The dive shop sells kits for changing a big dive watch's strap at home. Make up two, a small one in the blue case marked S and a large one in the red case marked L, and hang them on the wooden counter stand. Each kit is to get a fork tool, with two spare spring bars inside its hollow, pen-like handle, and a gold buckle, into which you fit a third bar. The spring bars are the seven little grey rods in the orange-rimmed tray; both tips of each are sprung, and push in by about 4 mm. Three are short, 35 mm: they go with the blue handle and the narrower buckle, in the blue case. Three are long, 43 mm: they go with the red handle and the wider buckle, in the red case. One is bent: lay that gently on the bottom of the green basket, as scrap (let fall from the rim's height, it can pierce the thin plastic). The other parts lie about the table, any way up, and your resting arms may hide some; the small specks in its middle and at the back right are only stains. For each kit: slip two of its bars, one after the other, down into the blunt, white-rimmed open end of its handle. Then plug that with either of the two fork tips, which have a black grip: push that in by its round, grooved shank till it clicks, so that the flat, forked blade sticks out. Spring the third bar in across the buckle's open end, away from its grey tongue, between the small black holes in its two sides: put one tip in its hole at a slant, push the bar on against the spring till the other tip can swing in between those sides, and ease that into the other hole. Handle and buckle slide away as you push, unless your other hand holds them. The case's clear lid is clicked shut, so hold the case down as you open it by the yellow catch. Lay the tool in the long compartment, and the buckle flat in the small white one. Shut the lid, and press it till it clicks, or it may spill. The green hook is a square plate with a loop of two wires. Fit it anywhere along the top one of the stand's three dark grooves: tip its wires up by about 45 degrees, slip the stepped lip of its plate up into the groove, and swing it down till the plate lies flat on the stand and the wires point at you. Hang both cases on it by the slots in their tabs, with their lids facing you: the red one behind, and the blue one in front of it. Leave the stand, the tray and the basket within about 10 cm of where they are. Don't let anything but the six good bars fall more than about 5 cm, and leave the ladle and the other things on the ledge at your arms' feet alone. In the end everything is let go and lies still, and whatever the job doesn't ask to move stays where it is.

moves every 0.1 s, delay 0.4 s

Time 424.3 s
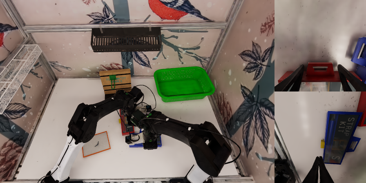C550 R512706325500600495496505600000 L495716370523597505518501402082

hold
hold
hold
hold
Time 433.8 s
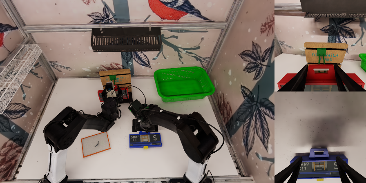C550 R508710352500598522600500500082 L461673402485497599599496514063

hold
hold
hold
hold
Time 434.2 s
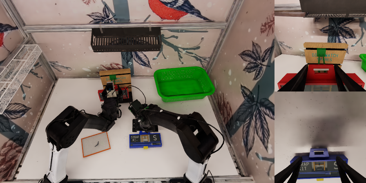C550 R508710352500598522600500500082 L461673403485495599599496514063

L500502500
L501505500
L501507501500501500490
L501509501499501501490
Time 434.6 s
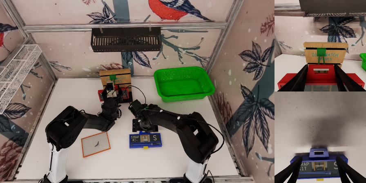C550 R508710352500598522600500500082 L461673403485496599599497514063

L501511501
L502513502
L502513502
L502513501
L502513501
L501513502
L502513501
L502513501
L501513501
L501513501
L500500500500500500490
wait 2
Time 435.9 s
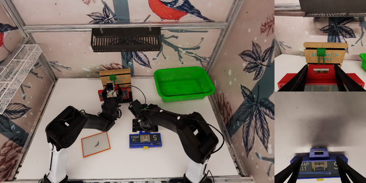C550 R508710352500598522600500500082 L462673403486495599599496514063

hold
L502502494496501501490
L502503488493502502490
L503503488492502503490
L502504487493501503490
L501500488496500501490
L501495487499500498490
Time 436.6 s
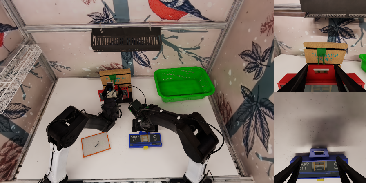C550 R508710352500598522600500500082 L462674403486496599599495514063

L501492486501500497490
L501490490502500497490
L500490494502499499490
L500491497
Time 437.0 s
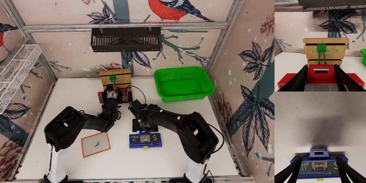C550 R508710352500598522600500500082 L461678401487502599599499513063

L500491498
L500491498
L500491497
L501491497
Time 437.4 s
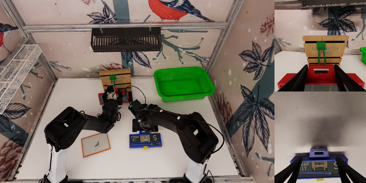C550 R508710352500598522600500500082 L462679401487503599599499513063

L501491497
L500491498
L501492498
L501492498
L501494498
L500494499
L499495499
L499496500
L499496500
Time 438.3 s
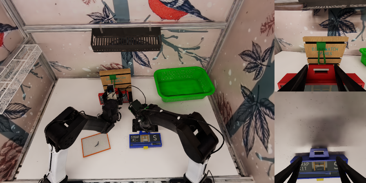C550 R508710352500598522600500500082 L462678400487502599599498513063

L500497500
L500498500
hold
hold
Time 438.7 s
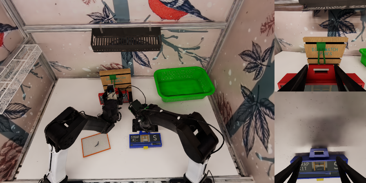C550 R508710352500598522600500500082 L462677400486501599599498514063

hold
L500500501
L501500503501500501490
L501500504
L502500506
L501500506
L501502505
L500505504
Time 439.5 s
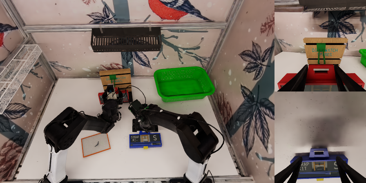C550 R508710352500598522600500500082 L462677400486501599599498514063

L500506503
L500506504
L500506504
L500506503
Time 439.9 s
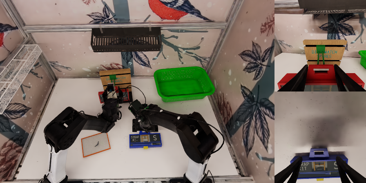C550 R508710352500598522600500500082 L462675401486499599599498514063

L501508502
L501510501
L501510501
L501508501
L500505500
hold
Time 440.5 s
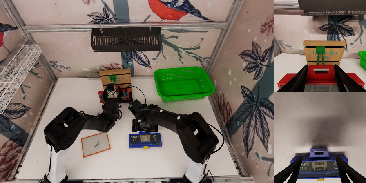C550 R508710352500598522600500500082 L463674401486499599599497514063

hold
hold
L499500502
L498500503
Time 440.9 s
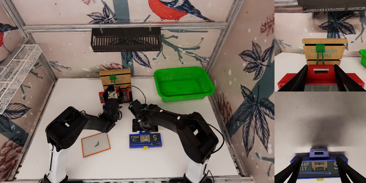C550 R508710352500598522600500500082 L463677401486500599599498514063

L499500505501500500490
L498500506
L498501508502500500490
L497501508
L497500509503500500490
L498500509503500500490
L498499509504501500490
L498499509503501500490
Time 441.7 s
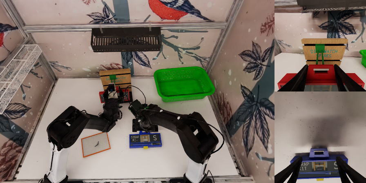C550 R508710352500598522600500500082 L463677403486499599599499514063

L498499510503501500490
L498498511504500500490
L499498509503501500490
L499498508503501500490
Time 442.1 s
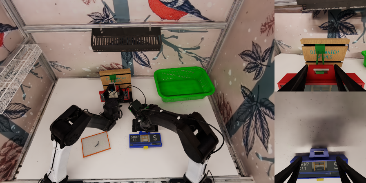C550 R508710352500598522600500500082 L462678405486497599599499514063

L498497508503501500490
L498497508503501500490
L498498509503501500490
L498498510503501500490
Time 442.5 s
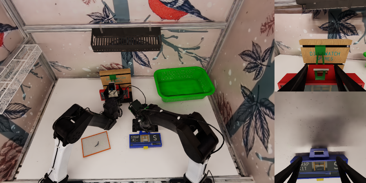C550 R508710352500598522600500500082 L462679408486495599599499514063

L499497509503501500490
L499497509504501500490
L499497509504501500490
L499497509504501500490
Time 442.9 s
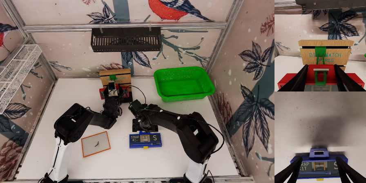C550 R508710352500598522600500500082 L462679410486492599599498514063

L499498509503501500490
L498497509503501500490
L499497508503501500490
L499497509503501500490
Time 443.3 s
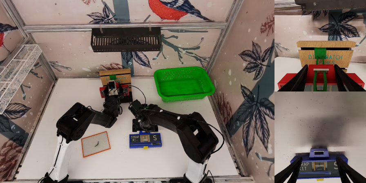C550 R508710352500598522600500500082 L461679413485490598599498514063

L499498509504501500490
L499497509504502500490
L499498509503502501490
L499498509503502501490
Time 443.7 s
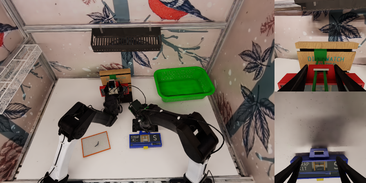C550 R508710352500598522600500500082 L461679415485488598599498515063

L499498509503501501490
L500498506
L500498503
L500498502
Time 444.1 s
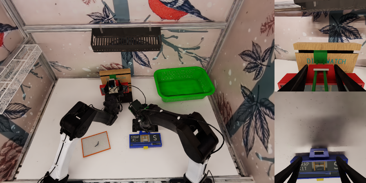C550 R508710352500598522600500500082 L461679418485485598599498515063

L500498501
L500498501
L500498501
L500498501
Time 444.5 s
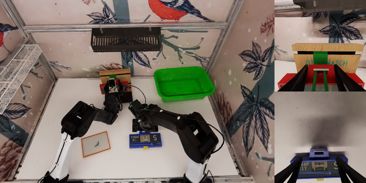C550 R508710352500598522600500500082 L461679419485484598599498515063

hold
hold
hold
hold
hold
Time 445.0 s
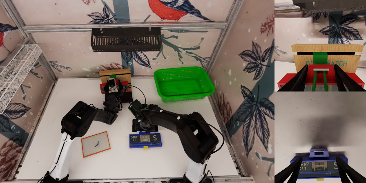C550 R508710352500598522600500500082 L461678419486483598599498514063

L500500500500500500522
L500500500500500500522
L500500500500500500520
L500508501497500501500
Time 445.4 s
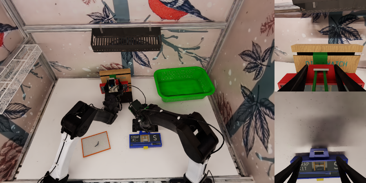C550 R508710352500598522600500500082 L461678419486483598599498514063

L500514501495500503500
L500514501494500503500
R499509500500498500500 L497508496495498502500
R498517500500496500500 L495501491495497501500
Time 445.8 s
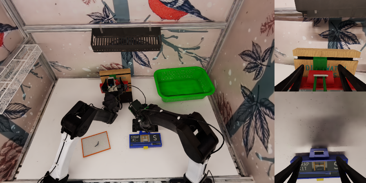C550 R508710352500598522600500500082 L461675419486478597599494513082

R499522500500496500500 L495494481496497500500
R501527497499497499500 L497486473498497499500
R502528496 L499478463501497498500
R501525497 L504478455502498498500
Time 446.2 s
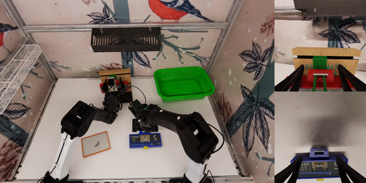C550 R507710353499597523600501501082 L461677419486481597599496513082

R501520498 L505483462502499498500
R501515498 L503484461503499498500
R502511498 L500484459503498497500
R503510496 L498486462503497497500
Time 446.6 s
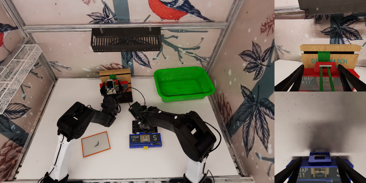C550 R507715352499597523600500503082 L459676411485485598599499515082

R503511495 L490479463499496498500
R504511495 L478475466494493499500
R503509496 L473476470492492500500
R502505497 L472475475491492500500
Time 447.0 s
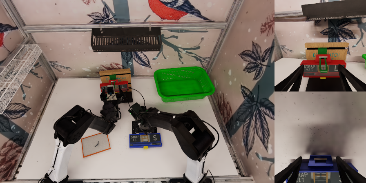C550 R507717353498597524600501503082 L461675399486485598599500514082

R500502499 L472483479488492501500
L469490479484492504500
L465489482483491504500
L462490483482491504500
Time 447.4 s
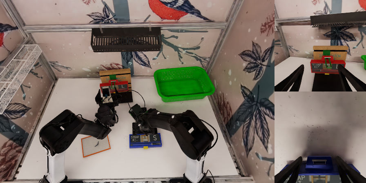C550 R508719352499598522600500504082 L455664391480487597598498520082

L458494486481489505500
L469504490484491505500
L470501492484492504500
L468496493484491504500
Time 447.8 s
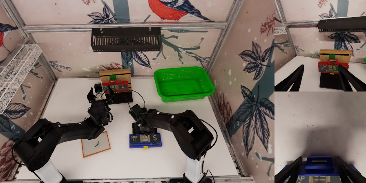C550 R508719352499598522600500504082 L447654385475497597597502525082

L459486492483490503500
L469485492489492501500
L468488491487492502500
L467495491484492503500
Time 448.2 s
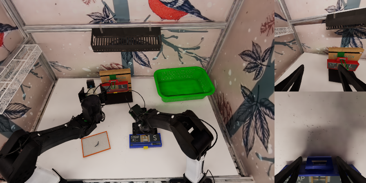C550 R508719352499598522600500504082 L437653384468510594594511531082

L459491492482490503500
L455485490483489502500
L456485487483490502500
L460490486483491503500
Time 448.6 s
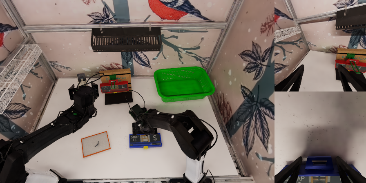C550 R508719352499598522600500504082 L427647383460519590591516538082

L471497486486493502500
L476499486487494502500
L479501488489495502500
L478498489490494502500
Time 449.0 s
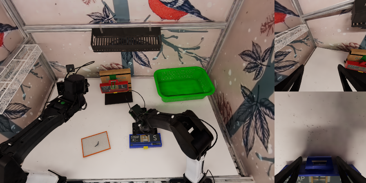C550 R508719352499598522600500504082 L413640383450530581587523545082

L481498491492494501500
L485499493493495501500
L487502495493496501500
L488504495493496501500
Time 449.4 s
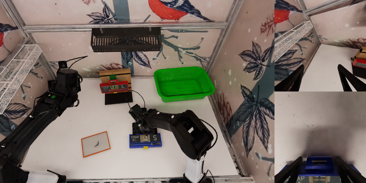C550 R508719352499598522600500504082 L406638380446537576584529546082

L489503496494496502500
L489501496495496502500
L490500496496496501500
L492500497496496501500
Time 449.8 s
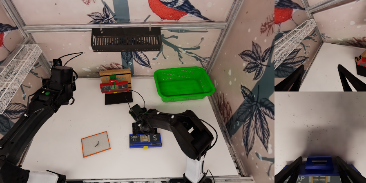C550 R508719352499598522600500504082 L402636379444540572583531547082

L495501497497497501500
L497502498498498501500
L497503498498498501500
L497503498498498501500
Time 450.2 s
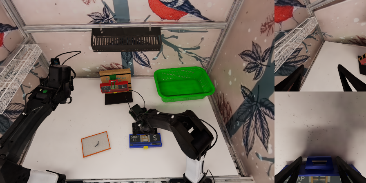C550 R508719352499598522600500504082 L400636379442542570582533547082

L497502498499497501500
L497502498499497501500
L497501498
L497499499
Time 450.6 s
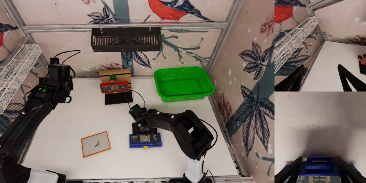C550 R508719352499598522600500504082 L400636379443543570582534547082

L498497499
L498497499
L499498500
hold
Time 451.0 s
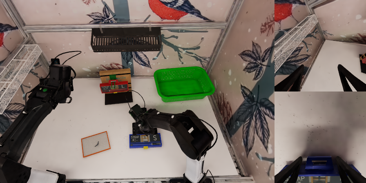C550 R508719352499598522600500504082 L400637378442544568581535547082

hold
hold
R500500500500500500460
R500500500500500500460
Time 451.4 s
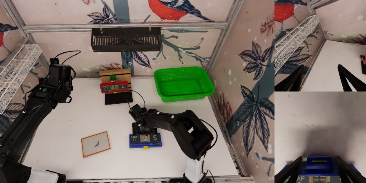C550 R508719352499598522600500504082 L399636378440543568580535549083

R500500500500500500460
R500500500500500500460
R500500500500500500460
R500500500500500500460
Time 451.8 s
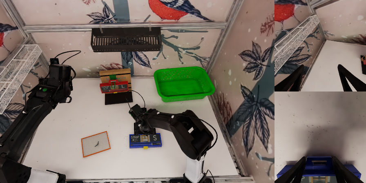C550 R508719352499598522600500504064 L399636378440543568580535549083

R499476501501500501490
R497453503503500502490
R492439510510501502490
R485428520518502503490
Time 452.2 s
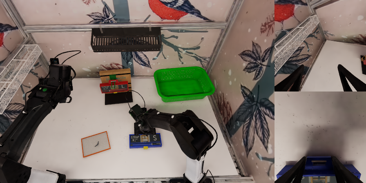C550 R508719352499598522600500504064 L399636378440543568580535549083

R474429528526501504490
R470436530530501504490
R467441532532502505490
R465439536535502507490
R461442541537501507490
